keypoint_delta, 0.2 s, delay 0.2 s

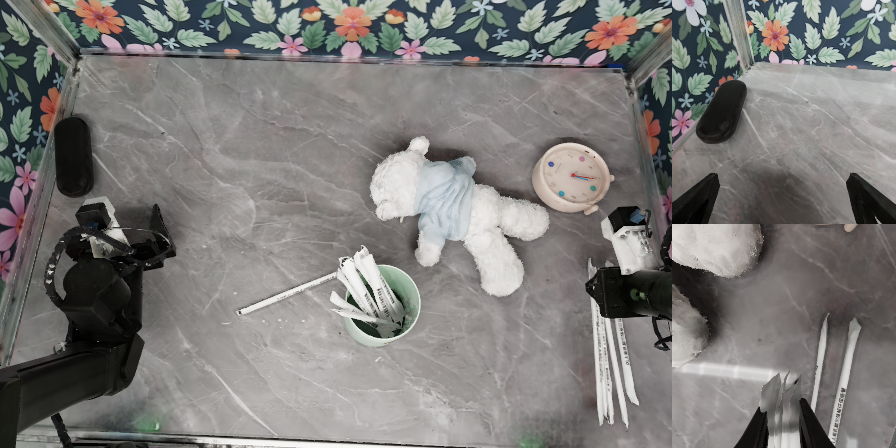R 399 671 116, -5 97 24, 100 3 6, 22. L -345 672 230, -23 29 93, 97 6 22, 96. Camera 762, -1 95 31, 100 1 0

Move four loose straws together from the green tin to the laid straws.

R502556518516504488507502480 L500500500
